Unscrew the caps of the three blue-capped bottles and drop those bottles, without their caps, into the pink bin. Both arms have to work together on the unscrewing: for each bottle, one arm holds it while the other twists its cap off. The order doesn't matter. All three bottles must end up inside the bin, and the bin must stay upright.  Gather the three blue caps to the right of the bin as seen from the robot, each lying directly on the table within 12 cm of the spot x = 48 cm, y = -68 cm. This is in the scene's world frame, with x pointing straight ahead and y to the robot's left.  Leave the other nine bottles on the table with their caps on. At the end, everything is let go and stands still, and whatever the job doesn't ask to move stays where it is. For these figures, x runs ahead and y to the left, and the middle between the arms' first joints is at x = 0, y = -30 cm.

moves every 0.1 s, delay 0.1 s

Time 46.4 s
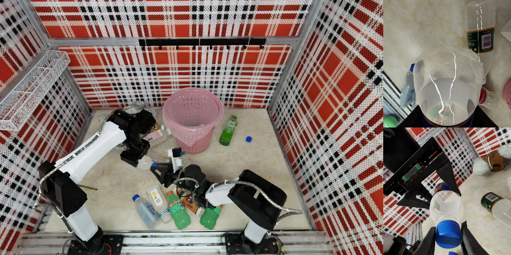C550 R461672342409503542538547579030 L445673349491600503541501591050

R501497498577499465490
R502497497578499464490
R503497497578499464490
R504498496578499464490
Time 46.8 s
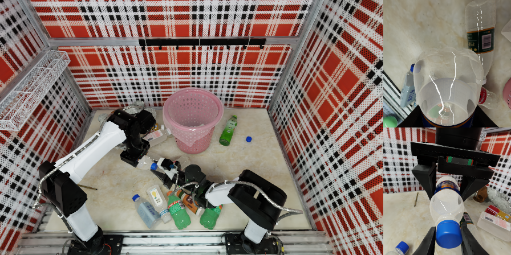C550 R461672343410503543540469586030 L444673349491600503541501591050

R505497495578499463490
R505498495578499463490
R505498494578499463490 L503500499
R509499493557498473490 L502500500
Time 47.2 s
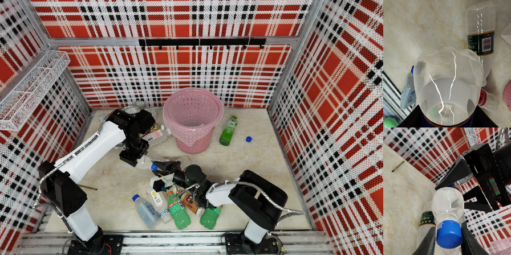C550 R462672343410502543516409538030 L443673349490599503540501591050

R514499490535498483490
R519500488518498491490
R521501487508498495490
R516501490504498498490
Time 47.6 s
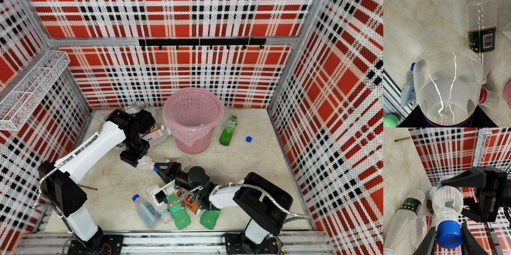C550 R465671340410501543503401510030 L445673349493600502541501591050

R510501493 L498500500
R506503497 L498500500
R505503498 L497500499
R505503498 L497500499
